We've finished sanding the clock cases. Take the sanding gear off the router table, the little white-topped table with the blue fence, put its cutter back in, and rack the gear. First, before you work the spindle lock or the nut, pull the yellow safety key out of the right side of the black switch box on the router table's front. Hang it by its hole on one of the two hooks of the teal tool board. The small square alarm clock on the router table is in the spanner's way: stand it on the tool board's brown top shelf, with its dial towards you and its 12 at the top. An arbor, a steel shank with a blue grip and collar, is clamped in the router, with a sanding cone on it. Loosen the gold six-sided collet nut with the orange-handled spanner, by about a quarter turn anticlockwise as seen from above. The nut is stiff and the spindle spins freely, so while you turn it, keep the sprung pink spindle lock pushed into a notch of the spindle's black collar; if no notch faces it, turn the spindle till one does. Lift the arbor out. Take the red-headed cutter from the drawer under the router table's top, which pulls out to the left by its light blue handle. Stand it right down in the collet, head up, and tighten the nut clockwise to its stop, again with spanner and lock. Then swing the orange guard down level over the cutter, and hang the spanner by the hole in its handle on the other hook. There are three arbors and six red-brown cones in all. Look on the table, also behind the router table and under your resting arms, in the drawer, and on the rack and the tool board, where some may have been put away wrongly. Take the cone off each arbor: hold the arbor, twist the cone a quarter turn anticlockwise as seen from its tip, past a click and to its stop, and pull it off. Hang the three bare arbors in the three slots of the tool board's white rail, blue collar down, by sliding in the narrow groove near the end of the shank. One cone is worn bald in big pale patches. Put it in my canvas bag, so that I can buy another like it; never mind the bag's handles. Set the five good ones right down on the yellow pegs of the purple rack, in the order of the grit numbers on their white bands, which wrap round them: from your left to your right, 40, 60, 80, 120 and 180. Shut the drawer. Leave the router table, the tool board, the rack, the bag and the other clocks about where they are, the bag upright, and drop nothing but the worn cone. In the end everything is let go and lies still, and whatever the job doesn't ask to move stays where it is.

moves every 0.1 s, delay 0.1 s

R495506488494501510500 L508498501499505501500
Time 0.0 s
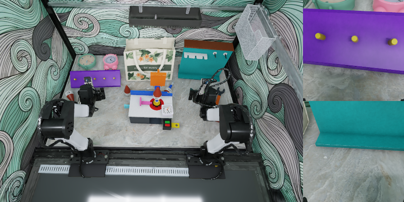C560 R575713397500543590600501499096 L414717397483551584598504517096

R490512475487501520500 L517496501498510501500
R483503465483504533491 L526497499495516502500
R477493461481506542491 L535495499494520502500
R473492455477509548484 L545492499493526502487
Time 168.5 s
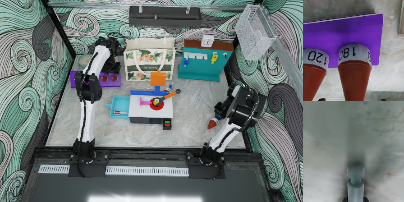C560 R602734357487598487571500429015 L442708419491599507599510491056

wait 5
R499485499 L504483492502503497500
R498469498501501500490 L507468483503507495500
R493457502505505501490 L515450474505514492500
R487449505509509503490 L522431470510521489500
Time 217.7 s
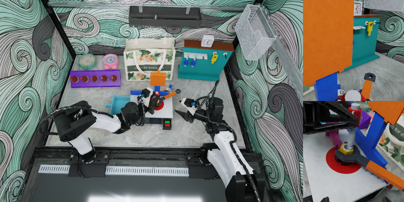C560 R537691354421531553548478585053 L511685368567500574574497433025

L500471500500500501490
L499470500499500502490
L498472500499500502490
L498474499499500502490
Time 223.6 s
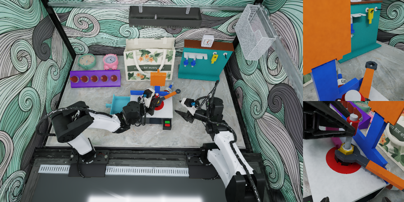C560 R537691354421531553548478585053 L511689368567509574574500433025

L497517500498499503490
L497518499498499503490
L497516499498499504490
L497514499498499504490
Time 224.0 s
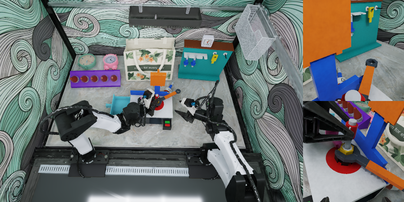C560 R537691354421531553548478585053 L511691368567509574574500433025

L497513500498499504490
L497512500498499504490
L497512500498499504490
L497512499498499504490
L497512499498499504490
L497512500498499504490
L497511500498499504490
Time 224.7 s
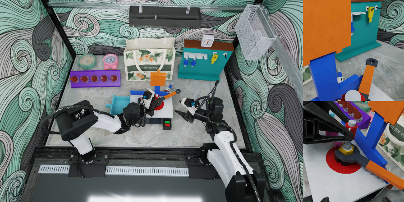C560 R537691354421531553548478585053 L511691368567509574574500433025

L497511499498499504490
L497511500498499504490
L500500500500500500490
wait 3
R503500507497502497500 L500500500500500500522
R506500514494505494500 L500500500500500500522
R508501520489505489500 L500500500500500500519
R510508521484505486500 L503493501
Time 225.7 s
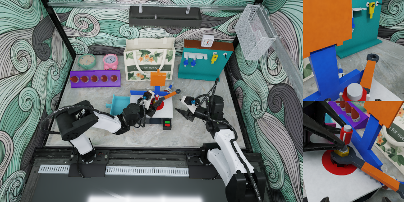C560 R537689357423534554549477584053 L510694368566511574574501433046

R511512521481504483500 L503489501502500497500
R511515518480503481500 L503488501502500496500
R510516516480501480500 L495487492501501497500
R509516514480499480500 L486486483501501498500
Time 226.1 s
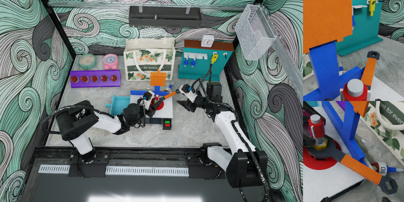C560 R540689367432553551550483585053 L510694368566512574575501433046

R510517512480498480500 L481489475504507505500
R510517510480497480500 L479494472507513512500
R510516509481495481500 L480500478511522521495
R509516507481494481500 L482506480514529528495
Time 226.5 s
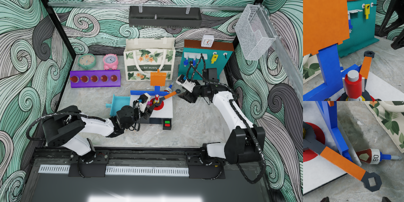C560 R543690376444572541547486587053 L504690361570511571570508429045

R509516505481494482500 L480504487514532527487
R509515504481493482500 L481503486512535525490
R509515502481492483500 L479507485505536521485
R509515501481491483500 L477506484499537517489
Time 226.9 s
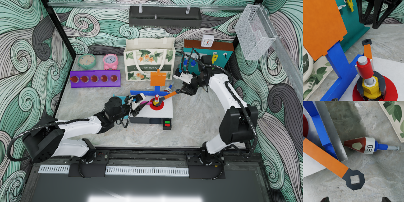C560 R545691384455585529541490591053 L495688363580521556549531419030

R507516498482490483500 L475510484491536512483
R506517496482488483500 L473515482484535508488
R504517494485487484500 L472521486477533502484
R502517493486487486500 L472525489471530497490
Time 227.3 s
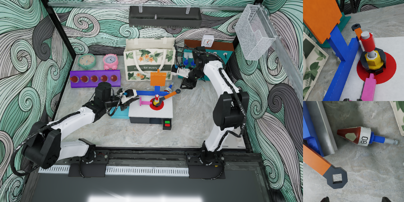C560 R546692390467593517532494595053 L484690366587534534524531408006

R499521489489492491500 L477527495472525494500
R496523488492496495500 L483525497477522492500
R495523485493498498500 L500516494486518492500
R493523485494498499500 L513508493493515492500
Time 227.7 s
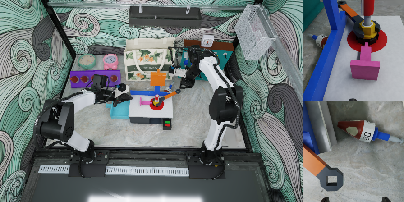C560 R546696391473596511525496597053 L476701372591540509507506400000

R493518486495498500500 L520500487496510493500
R493514485495497501500 L524496486497507494500
R494509487495498501500 L518494489497505495500
R495505487496498501500 L510495492496503496500
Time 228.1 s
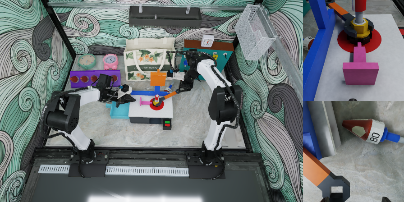C560 R545701390474596508524498597053 L480704370593538500498504400000

R495504488496498501500 L503497494495501497500
R495504487496499501500 L502497494495501497500
R495504487495499501500 L502498493495501497500
R495504487495499501500 L501498493495502497500
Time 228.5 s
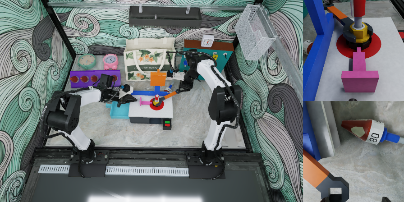C560 R545701390474596509523498597053 L482704371593537500498504400000

R496502488496499501500 L501498492496502497500
R498501490497499501500 L501498493497502498500
R500500493 L501499494497501499500
R500498497 L501499496
